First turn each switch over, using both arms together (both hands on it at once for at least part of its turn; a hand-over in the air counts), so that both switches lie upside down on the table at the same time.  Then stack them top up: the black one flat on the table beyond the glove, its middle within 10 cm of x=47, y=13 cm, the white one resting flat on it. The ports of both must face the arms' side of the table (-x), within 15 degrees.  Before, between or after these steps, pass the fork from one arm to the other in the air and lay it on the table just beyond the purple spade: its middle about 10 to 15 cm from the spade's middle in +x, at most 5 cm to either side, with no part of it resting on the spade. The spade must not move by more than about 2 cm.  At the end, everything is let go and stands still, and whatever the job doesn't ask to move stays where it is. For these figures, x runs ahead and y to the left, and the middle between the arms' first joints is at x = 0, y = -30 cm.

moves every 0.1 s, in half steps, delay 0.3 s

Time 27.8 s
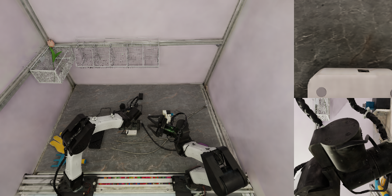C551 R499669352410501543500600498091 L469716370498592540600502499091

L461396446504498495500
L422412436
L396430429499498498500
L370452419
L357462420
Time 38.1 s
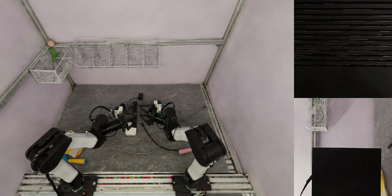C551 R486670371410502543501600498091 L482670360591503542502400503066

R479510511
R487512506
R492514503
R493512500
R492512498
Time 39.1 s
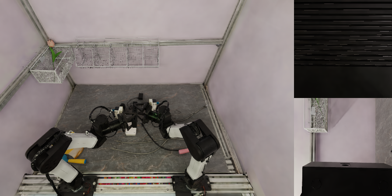C551 R479670374410502543501600498091 L482670360591503542502400503066

hold
hold
hold
R500498500500500500460
R500498500500500500460
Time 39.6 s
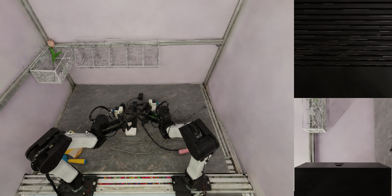C551 R479671374410502543500600496091 L482670360591503542502400503066

R500498500500500500460
R499496498502500499460
R499496498502500499460
R499496498502500499460
R500496500
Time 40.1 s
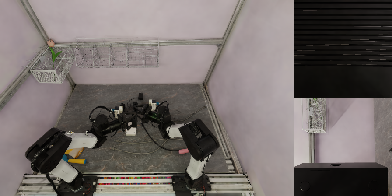C551 R479671374410502543500600496066 L482670360591503542502400502066

hold
hold
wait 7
L500502500500500500527
L499504498498500501527
L499504498498500501523
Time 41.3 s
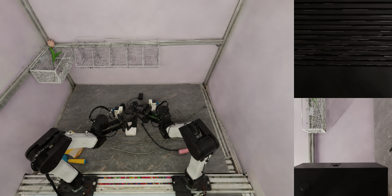C551 R479671374410502543501600496066 L482670360591502542501400502066

R502492499
R503490501
R503490501
R511490498 L475502490
R520490494 L452502481
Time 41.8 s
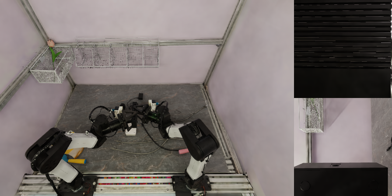C551 R479672374410504543502600496066 L482670360591502542501400502091

R535490495500508493490 L425506464
R546496494499514484490 L404518457
R558514499496522464490 L412526454493504504500
R567534505491530449490 L425530453493506504500
R575568510486534429490 L458532463490508504500
R582588514483536414490 L481534474489508505500
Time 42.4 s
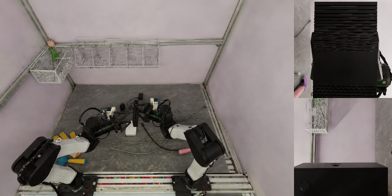C551 R483664373412504547505600502066 L468666355589499545500400499091

R588604515482530400490 L495532484489508505500
R595616511479524392490 L496532490489504505500
R596634503475512386490 L496528493490502504500
R599646496473504382490 L494528494490502504500
R597660493469494380490 L494524494492502503500
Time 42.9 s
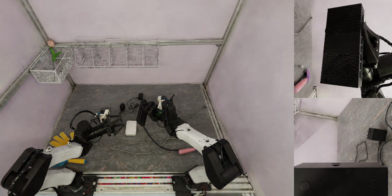C551 R496669375433540563548588496066 L464666351591499542500400499091

R598674490465486380490 L496518498494500502500
R594672483463480389490 L499512498
R587658480463476400490 L500508500
R568628481469478420490 L501506502
R555606482473480439490
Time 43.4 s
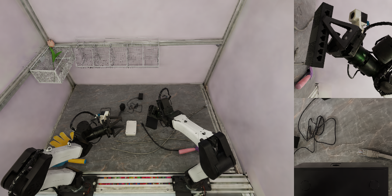C551 R511691378474579555592538489066 L463669351591502542501400502091

R537582484482486460490
R525568484486492474490 L500496500
R518560484487496482490 L500496500
R514562481488500489490 L500496500
R513562480486500490490 L500496500
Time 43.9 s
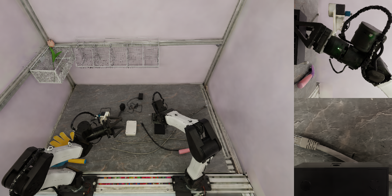C551 R518707377496589545600505498066 L463670351591503542502400503091

R516562476486500490490 L500494500
R516558473485500491490 L500496500
R517556470485502491490 L500496500
R515552472485502491527 L500496500
R515552472485502491527
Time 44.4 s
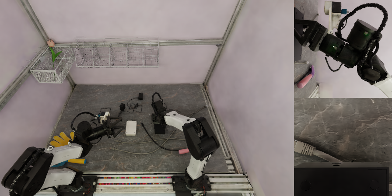C551 R518709378497588547600504499066 L463670351591503542501400503091

R517552470484502489524
R517554468482502490500
R517550468482502490500
R513534473486502492500
R506502480492502495500
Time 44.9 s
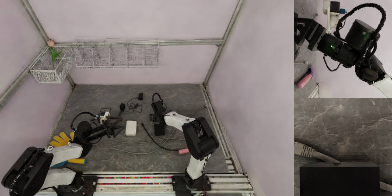C551 R518711378498589546600503499091 L463670351591502542501400503091

R499478484
R496454479
R494428475
R492404458505502504500
R490390443506504506500
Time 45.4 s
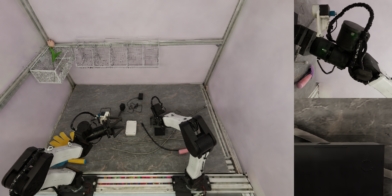C551 R520716373502592539600498500091 L463670351591502542501400503091

R492406424506504506500
R501434407502506503500
R512472407497506499500
R518496413496508498500
R516500447497508499500
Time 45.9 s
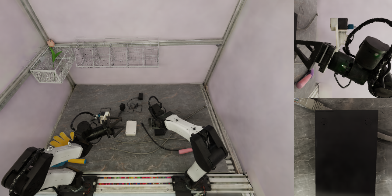C551 R516700362499590543600500502091 L463670351591502542501400503091

R513496475500508500500
R508488497501508502500
R506486501504506502500
R504488500504504502500
R503486501
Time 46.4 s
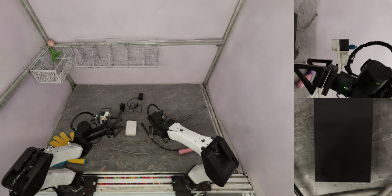C551 R518701351501592540600498501091 L463670351591502542501400503091

R503488501
R502492499
R502496499
hold
hold
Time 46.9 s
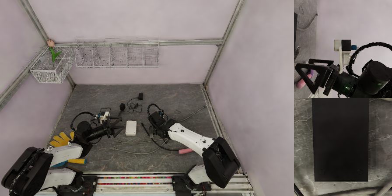C551 R518699351501591541600499499091 L463670351591502542501400503091

hold
R497518518
R496538535498498501500
R493562556
R491584567498494501500
R487580562499490503500
R483570556503488505500
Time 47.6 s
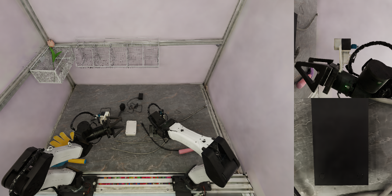C551 R519702354502591541600499497091 L463670351591502542501400503091

R483548544504490507500
R484538534504492507500
R486524523503492505500
R490518514500494504500
R491516508499494503500
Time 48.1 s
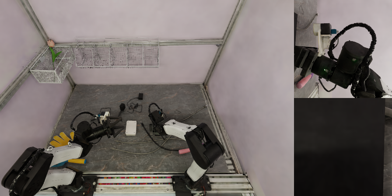C551 R519714362502591540600498499091 L463670351591502542501400503091

R493516504
R495516503497494502460 L499494522500508500500
R497518502497494502460 L497486544500516500500
R496504500497496502460 L495486574500524500500
R496490498498498501460 L491486586502532499500
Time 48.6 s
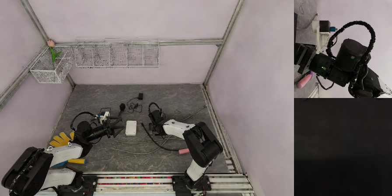C551 R517715364501591542600499500073 L463670351591502542501400503091

R488460496500502512460 L490502575500536500500
R481430496503506524460 L490512559500538500500
R464386495508512550490 L494510525500530500500
R448350500514520571490 L498506504502522499500
R430330506517524594490 L501500490502514499500
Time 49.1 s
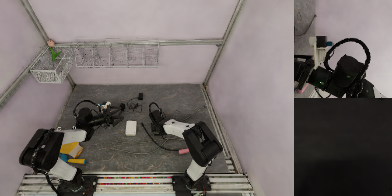C551 R517714363498592540600502501066 L461669369595502530501400504091

R421328505515522606490 L500500496502508499500
R412344503509514612490 L498504501
R408352504507508616490 L498506504
R401368501505496617490 L498508504
R398370503507486619490 L497504507
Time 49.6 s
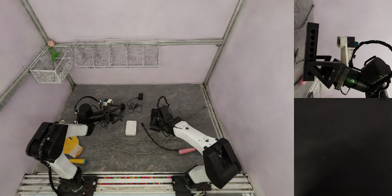C551 R508690362462578549587549490066 L461669369597501522500400501091

R398376503509474615490 L499500506
R401374504512466613490 L499498503
R406390500515458599490
R417404493518454588490
R435410487522456572490
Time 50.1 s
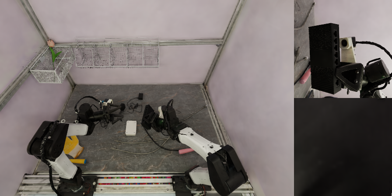C551 R494680362422544544542590485066 L460669369598501521500400502091

R450410484526460559490
R469410484528472544490
R483416487528482532490
R491424489526488522490
R495440492521492515490
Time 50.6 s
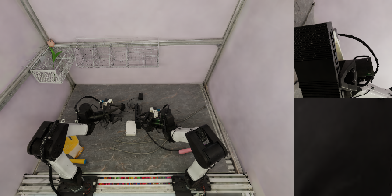C551 R482679361404513526510599486066 L460669369598501521500400502091

R497454495516494511490
R498458497515496509490
R497462499514498508490
R498468501511500507490
R499474503509500504490
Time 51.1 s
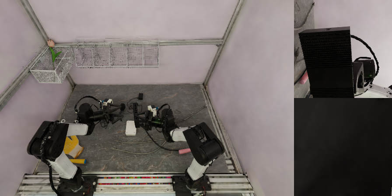C551 R481674360403505523503600492066 L460669369598501521500400502091

R499478503507500503490
R499484503
R499486503
R499490503
R499494503
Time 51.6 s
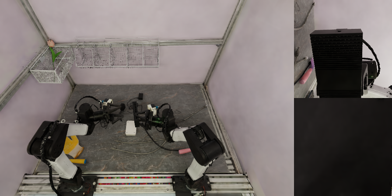C551 R481671360402502522501600496066 L460669369598501521500400502091

hold
hold
R500504500
R500504500
R500504500
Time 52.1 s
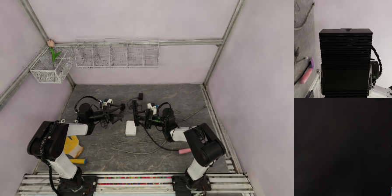C551 R481669360402501522500600497066 L460669369598501521500400502091

R500504500
R500504500
R500504500
R500504500
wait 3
L524498508
L549496514498500501500
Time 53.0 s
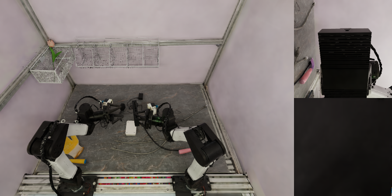C551 R481670360402501522501600497066 L460670369598501522500400503091

L570494522
L584488525500502500500
L557486526
L527490521
L518490517
L523488518
L538488519
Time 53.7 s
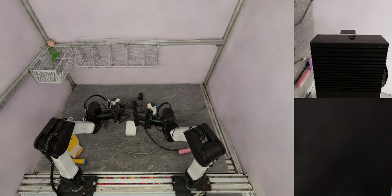C551 R481670360402501522501600497066 L472671371598502519501400505091

L551488520
L552488515
L546486516
L528486515
L517486513
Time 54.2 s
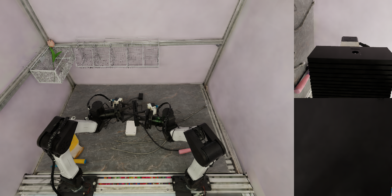C551 R481670360402501522501600497066 L478671373598502520501400505091

L511486510
L510486508
L510486508
L510486505
L509488504
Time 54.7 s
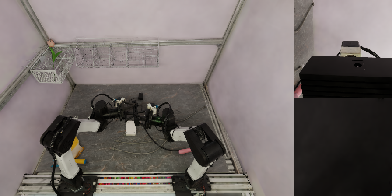C551 R481670360402501522501600497066 L480671374598503521502400505091

L507494500
L503498501
hold
hold
hold
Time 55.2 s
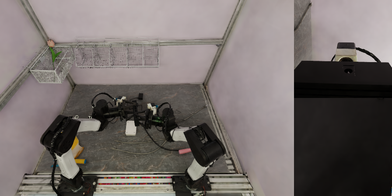C551 R481670360402501522501600497066 L481670374598502521501400504091

L500498500500500500460
L500498500500500500460
L500498500500498500460
L500498500500500500460
L500498500500500500460
L500498500500500500460
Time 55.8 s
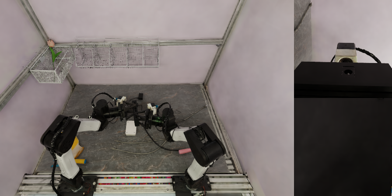C551 R481670360402501522501600497066 L481670374598502521501400504066

R500502500500500500527
R500502500500500500527
R500502500500500500524
L500494500
R500504500 L500492500
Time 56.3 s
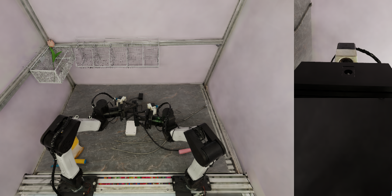C551 R481669360402501522500600497091 L481670375598503521502400505066

R500504500 L500492500
R526504496 L490492499506498498490
R550504490 L480492498507498500490
R562506487491506494500 L456490504517490508490
R558504480489508490500 L435490510525482517490
R522514479479514478500 L405492518539472535490
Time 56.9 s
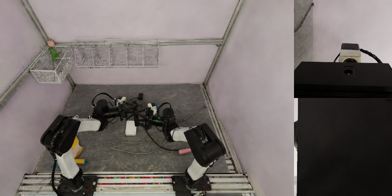C551 R484670360403501523501600497091 L481670375598503521502400505066

R495536484469520465500 L387496524551464551490
R471566495459528443500 L378514525555466569490
R454584498456530426500 L374538525554468586490
R456592502464528409500 L371558525548478598490
R468604499471528395500 L371560527544486607490
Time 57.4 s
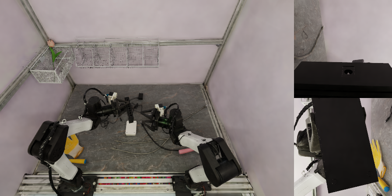C551 R488668356406513532511599491091 L466665380591513540522404480066

R481618496480520382500 L368558524538502613490
R489632493485514375500 L369560517533512616490
R500636488493504369500 L369566510523526618490
R508628486502496369500 L369580507513536617490
R514614484510486373500 L370598504497548615490
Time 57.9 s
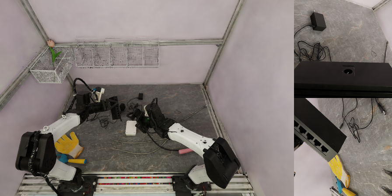C551 R473676356430561537558579480091 L442672388567547558573444461066

R519602485516480379500 L370604500488558612490
R529584489515480393500 L371604494479568605490
R534568490513482409500 L373600490472576598490
R540542496509490435500 L375602486466586588490
R541524498506496456500 L376602484456592580490
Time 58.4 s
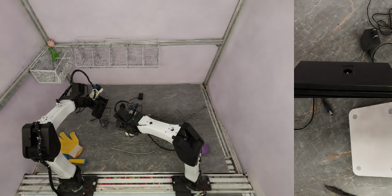C551 R464694354478590538596527493091 L419684396536580549578503438066

R538514497501500471500 L383602477450592567490
R528510496501502478500 L391598470445590556490
R521510496499502484500 L409584458446580541490
R518510495498502485500 L425568453448568530490
R516512495497502488500 L451542446459546517490
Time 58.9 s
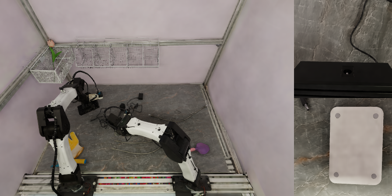C551 R467698353495591542600505500091 L397702403510597522530518406066

R512514493498502489500 L472522444468526509490
R509510492498502494500 L486508445476512503490
R504506495 L492506453479504501490
L492504458483500499490
L493504459482498497490
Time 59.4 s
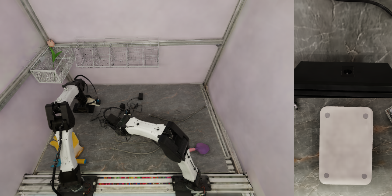C551 R469699353501591542600499499091 L389710403500600507499507400066

L495504463485498498490
L495504470487496499490
L499504479492498498490
L501504487
L502504492
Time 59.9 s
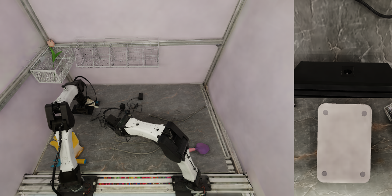C551 R469699353502591541600499499091 L388710399500600501499501400066

L502504496
hold
hold
hold
R502522511 L501508502
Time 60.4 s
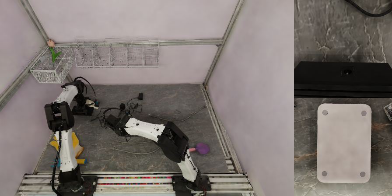C551 R469699353502591542600499499091 L388710398501600499499499400066

R501542521 L501516502
R501566532 L501530502
R500584540499502498500 L499538506
R500580540 L499536510
R496566535 L500532514
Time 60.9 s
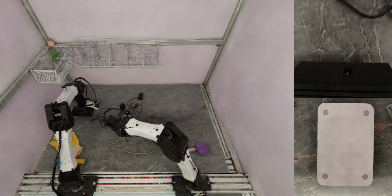C551 R469704354502591542600499498091 L388712397501600497499497400066

R493544526 L498524515506500501526
R491528523500494504500 L499524513503500501526
R492518514499494503500 L499522510503500501523
R495512508 L500518507
R498510501 L500502504
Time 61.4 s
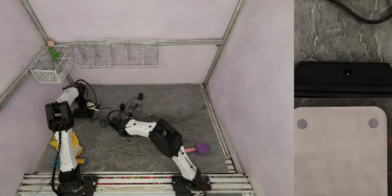C551 R470716360504591542600498496091 L388716397501600498499498400090

R500510500 L500486504
R500510500496496500460 L500458504
R500510500496496500460 L503432505500498500500
R502508499496496500460 L512412504510486496500
R501508497497498499460 L523404492514474491500
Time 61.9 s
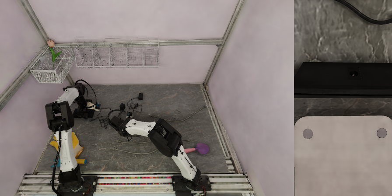C551 R469717361502590543600499496073 L388715397501600498499498400090

R502508496497498499460 L547398480524452478500
R501508494497500499460 L567384479535434466500
R501496494 L587384480543418452500
R502484492497500502490 L598388495550410440500
R502452492494506513490 L604400500546408426500
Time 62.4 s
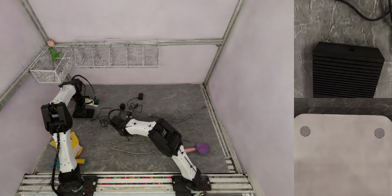C551 R469717362502590543600499498069 L391701393505600505517504402090

R505422492493510526490 L610406509544410416500
R509376492491518553490 L615408513536418404500
R513338494491524576490 L617406513532424397500
R505306504496528599490 L621404511522434389500
R491296515502530615490 L622402510516444383500
